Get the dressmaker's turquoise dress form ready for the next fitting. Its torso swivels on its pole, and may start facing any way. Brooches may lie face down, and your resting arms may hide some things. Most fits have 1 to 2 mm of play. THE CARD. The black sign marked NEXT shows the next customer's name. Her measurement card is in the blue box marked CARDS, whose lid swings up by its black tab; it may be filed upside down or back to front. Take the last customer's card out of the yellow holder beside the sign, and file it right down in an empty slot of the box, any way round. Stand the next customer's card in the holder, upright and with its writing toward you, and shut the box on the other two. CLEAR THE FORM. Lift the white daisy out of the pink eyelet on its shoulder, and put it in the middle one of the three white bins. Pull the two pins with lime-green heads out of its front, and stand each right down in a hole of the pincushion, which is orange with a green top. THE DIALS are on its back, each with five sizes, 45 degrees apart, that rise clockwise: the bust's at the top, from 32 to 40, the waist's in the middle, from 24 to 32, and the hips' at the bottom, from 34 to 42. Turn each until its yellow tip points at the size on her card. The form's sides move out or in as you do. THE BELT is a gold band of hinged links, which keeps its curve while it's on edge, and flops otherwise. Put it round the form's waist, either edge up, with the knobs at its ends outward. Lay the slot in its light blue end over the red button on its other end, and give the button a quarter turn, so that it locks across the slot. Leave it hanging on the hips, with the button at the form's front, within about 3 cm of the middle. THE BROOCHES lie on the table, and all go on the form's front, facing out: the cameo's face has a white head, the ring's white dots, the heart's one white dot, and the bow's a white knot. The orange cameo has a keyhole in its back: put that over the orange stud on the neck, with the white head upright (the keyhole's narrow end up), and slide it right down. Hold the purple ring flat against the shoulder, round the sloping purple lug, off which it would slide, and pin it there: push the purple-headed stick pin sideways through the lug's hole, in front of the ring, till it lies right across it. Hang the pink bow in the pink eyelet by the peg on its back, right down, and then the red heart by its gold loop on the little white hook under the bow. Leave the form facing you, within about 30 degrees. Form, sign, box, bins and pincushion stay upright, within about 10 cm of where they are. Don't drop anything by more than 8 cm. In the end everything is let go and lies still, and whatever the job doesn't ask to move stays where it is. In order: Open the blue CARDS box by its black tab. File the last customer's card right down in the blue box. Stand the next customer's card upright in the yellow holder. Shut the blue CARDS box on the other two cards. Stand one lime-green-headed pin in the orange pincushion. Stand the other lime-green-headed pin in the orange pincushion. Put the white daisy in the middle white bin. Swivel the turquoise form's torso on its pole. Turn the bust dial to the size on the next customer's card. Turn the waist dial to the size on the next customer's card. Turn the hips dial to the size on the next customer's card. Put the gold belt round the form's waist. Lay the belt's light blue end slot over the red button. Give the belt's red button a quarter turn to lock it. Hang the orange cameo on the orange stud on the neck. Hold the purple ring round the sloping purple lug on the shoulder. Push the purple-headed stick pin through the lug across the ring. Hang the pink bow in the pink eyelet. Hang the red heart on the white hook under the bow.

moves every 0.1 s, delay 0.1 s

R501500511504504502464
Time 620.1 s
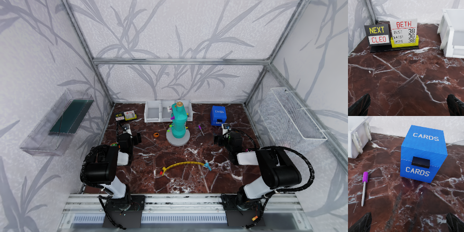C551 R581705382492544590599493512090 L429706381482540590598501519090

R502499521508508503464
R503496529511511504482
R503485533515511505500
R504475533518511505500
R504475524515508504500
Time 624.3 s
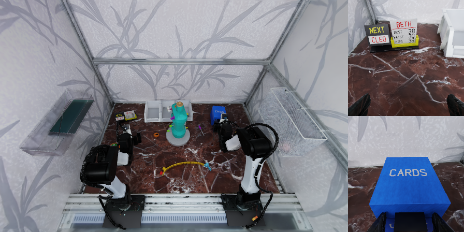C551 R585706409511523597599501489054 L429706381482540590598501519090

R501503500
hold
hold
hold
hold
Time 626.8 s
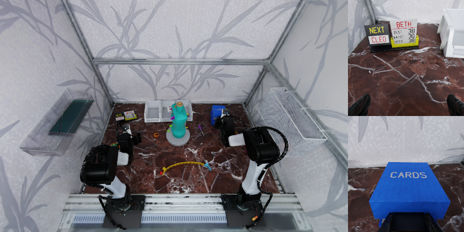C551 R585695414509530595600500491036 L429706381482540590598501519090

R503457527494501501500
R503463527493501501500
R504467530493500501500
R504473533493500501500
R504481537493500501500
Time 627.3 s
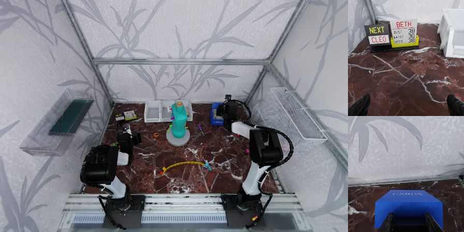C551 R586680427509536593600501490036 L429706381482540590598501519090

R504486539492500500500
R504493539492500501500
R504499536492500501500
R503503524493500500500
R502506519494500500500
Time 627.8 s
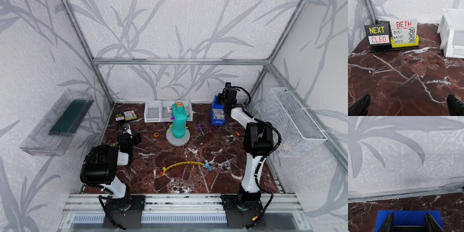C551 R588676444509541591599501490036 L429706381482540590598501519090

R502508516494500500500
R502509517495500500500
R502509514495500500500
R501509508495500500500
R501509507495500500500
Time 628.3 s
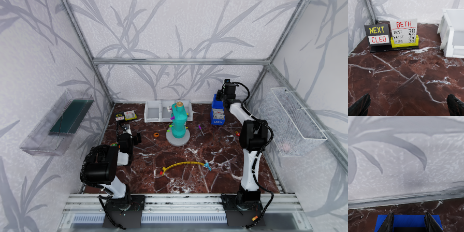C551 R589676450509544589599501490036 L429706381482540590598501519090

R501510506496500500500
R501510508496500500500
R501510508496500500500
R501511508496500500500
R501510505496500500500
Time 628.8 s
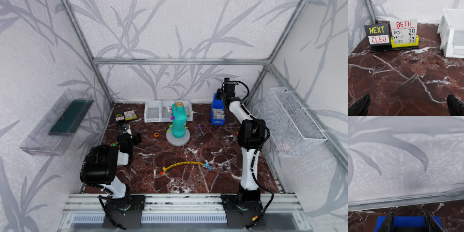C551 R589677454509546589599501490036 L429706381482540590598501519090

R500509502497500500500
R500509500497500500500
R500508500497500500500
R500508500497500500500
R500508500497500500500
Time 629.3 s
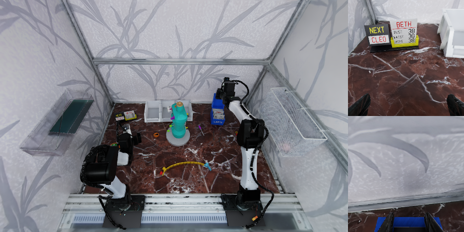C551 R589678454509546588599501490036 L429706381482540590598501519090

R500508499
R500508499
R500508499
R500507499
R500507499
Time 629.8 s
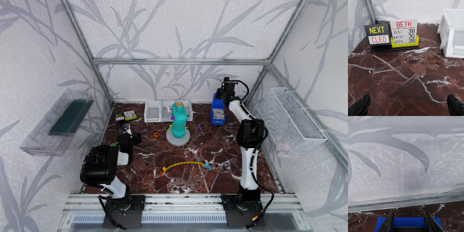C551 R589678455509546588599501490036 L429706381482540590598501519090

R500507498
R500507498
R500507498
R500506498
R500507498
R500506498
R500506498
R500506498
R500506498
R500506498
R500506498
R500506498
R500506498
R500506499
R500506498
R500506498498500500522
R500506498498500500522
R500495502502500500512
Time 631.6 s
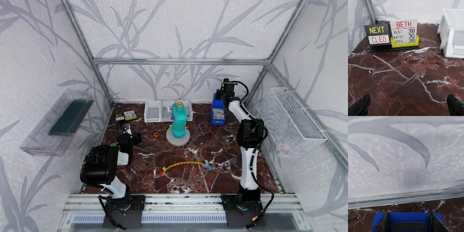C551 R590680454509549587599501489051 L429706381482540590598501519090

R497495502
R497495502
R498495502
R499486502
R499478502
R499470502
R499462502503500500500
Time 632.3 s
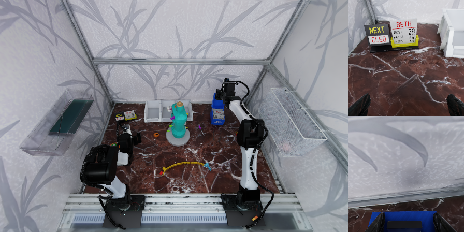C551 R591681453509552585599500489057 L429706381482540590598501519090

R499454503505500500500
R499446504508500500500
R496443499509500500500
R493444494509499500500
R492453480509499500500
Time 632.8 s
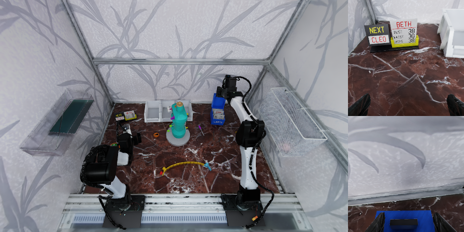C551 R591676452509556582599500489057 L429706381482540590598501519090

R491450468511499500500
R491443464514499500500
R494429482519500501500
R496425501522500501500
R496439497523501501500
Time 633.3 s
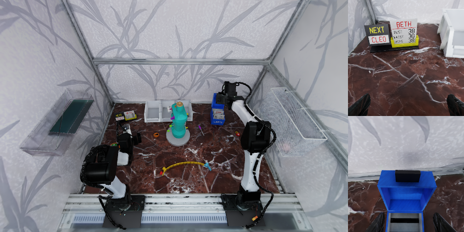C551 R588678439508562578600499491057 L429706381482540590598501519090

R494456484520502500500
R493461475520503500500
R491455480524503500500
R492452484527504501500
R493454486527505502500
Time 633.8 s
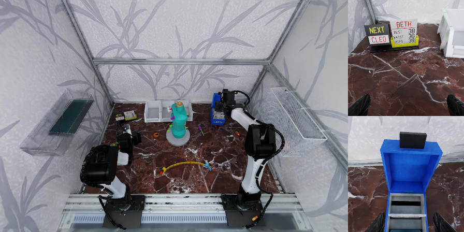C551 R585689425509563577600496491057 L429706381482540590598501519090

R494456487527506502500
R493458486526506502500
R493459486526506502500
R494460486526506503500
R494461487526506503500
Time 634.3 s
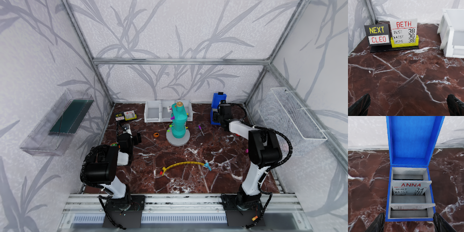C551 R583698413513560579599494488057 L429706381482540590598501519090

R495461490526506504500
R496454499525505504500
R496451503525505504500
R497449504524505504500
R496452502523504504500
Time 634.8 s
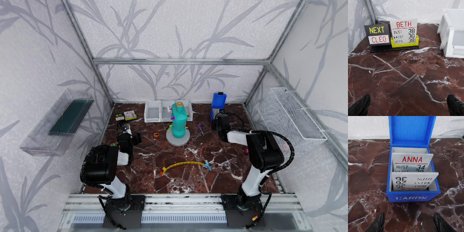C551 R581705403516555582599493485057 L429706381482540590598501519090

R496454503522504504500
R497454505521504505500
R497453507520504505500
R497453507520504505500
R497454507520503505500
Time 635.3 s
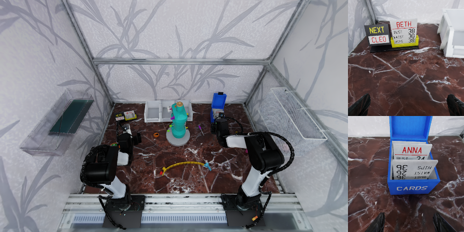C551 R580707399517552583598493484057 L429706381482540590598501519090

R497455507519503505500
R497455508519503505500
R497452510519503505500
R498452511519503505500
R498451512518503505500
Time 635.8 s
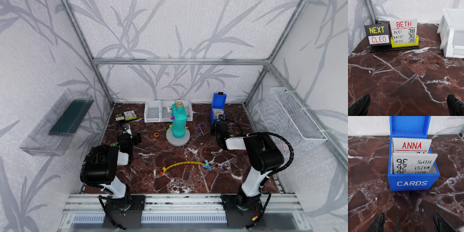C551 R580708397518551584598494483057 L429706381482540590598501519090

R498451513518503504500
R498452513518502504500
R498452513517502504500
R498456512516502504500
R498468509512502504500
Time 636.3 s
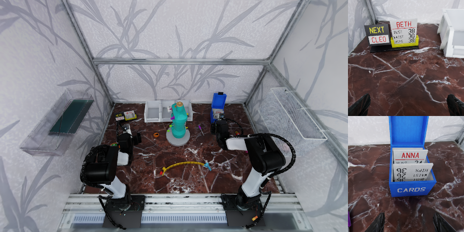C551 R580701399518544588598497481057 L429706381482540590598501519090

R498481507508501503500
R499491505504500501500
R499495504
R500497503
R500499502
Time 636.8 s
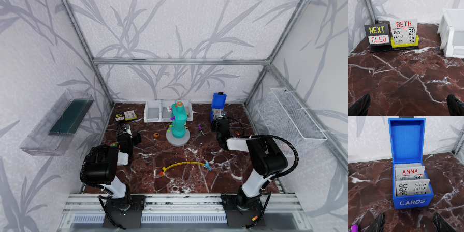C551 R579696401518538591598501480057 L429706381482540590598501519090

hold
R500502500
R500503500
R500503500
R500503500
R500503500
R500503500
R500503499
R500503499
R500503499
R500503499
R500503499
R500503499 L496497514496499499500
R500503499 L492493528493498498500
R500502499 L490490538491497497500
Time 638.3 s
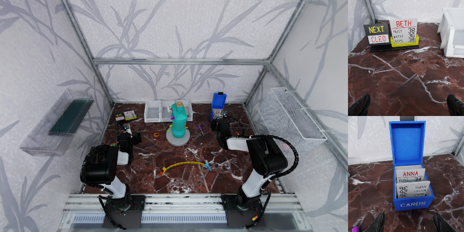C551 R579695401518537591598500480057 L429704384482542589598502519090

R500502499 L488495539488496496500
R500502499 L487507534483496496500
R500502499 L487513530481496495500
R500502499 L487511530480496495500
R500502500 L487510529481496495500
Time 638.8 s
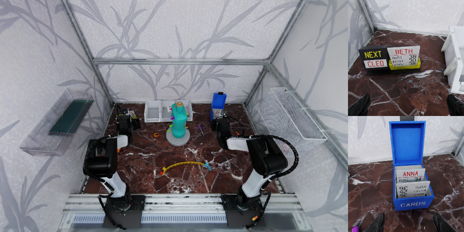C551 R579695401518537591598500480057 L425697403480550584597501523090

R500502500 L488510527482496495500
R500502499 L491514514485497496500
R500502500 L492515509486498496500
L493515508487498496500
R500502500 L492509512489498496500
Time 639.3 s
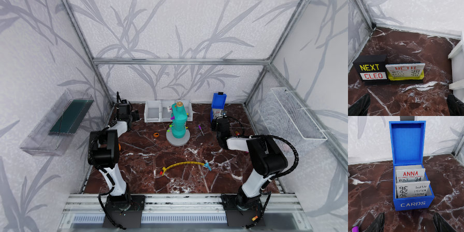C551 R579695401518537591598500480057 L422697414480562576597501525090

L493507511491498497500
L494507507492498497500
L494509506492498497500
L494509505493498497500
L494508505494498498500
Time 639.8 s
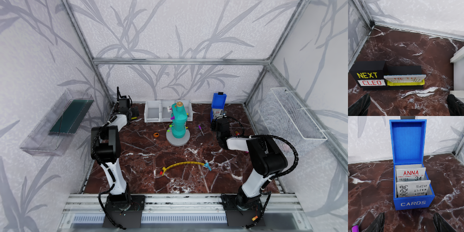C551 R579696401518538591598500481057 L421696419480567572597501526090

L494507505494498498500
L494506505495498498500
L494506504496498498500
L495508500496498498500
L495508499497498498500
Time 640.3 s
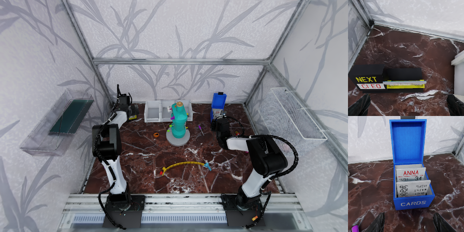C551 R579696401518538591598500481057 L421695421480569569596501527090

L495508500497499499500
L495507500
L495506501
L496505500
L498503500
